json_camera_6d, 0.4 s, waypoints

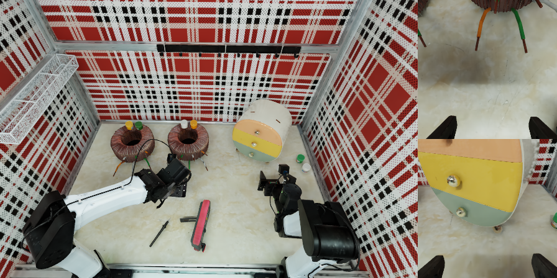R 262 143 905, -2 -59 81, 100 1 3, 86. L -141 177 854, 0 13 99, 100 10 -1, 70. Camera 887, 1 -66 -76
{"right": {"position": [0.262, 0.143, 0.905], "rotation": [0.022, -0.810, -0.587, 1.000, 0.008, 0.027], "gripper": 0.086}, "left": {"position": [-0.141, 0.177, 0.854], "rotation": [0.099, -0.986, 0.133, 0.995, 0.098, -0.009], "gripper": 0.070}}

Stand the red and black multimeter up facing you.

{"right": {"position": [0.262, 0.143, 0.905], "rotation": [0.022, -0.810, -0.587, 1.000, 0.008, 0.027], "gripper": 0.086}, "left": {"position": [-0.035, 0.211, 0.805], "rotation": [0.219, -0.786, 0.578, 0.976, 0.176, -0.130], "gripper": 0.069}}
